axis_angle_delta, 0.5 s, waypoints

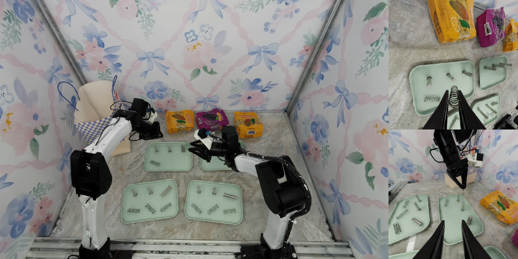R 398 -37 164, 30 93 -23, 95 -31 0, 31. L 492 121 136, 30 -40 -87, -10 -91 39, 17. Camera -103 -56 878, 64 1 -76, -3 -100 -3

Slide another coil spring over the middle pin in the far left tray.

right position: -0.1 -0.3 -0.8; rotation: -0.26 0.96 -0.01 1.9; gripper: 3.1
left position: 0.8 0.5 -2.5; rotation: -0.21 0.41 0.89 7.3; gripper: 0.0
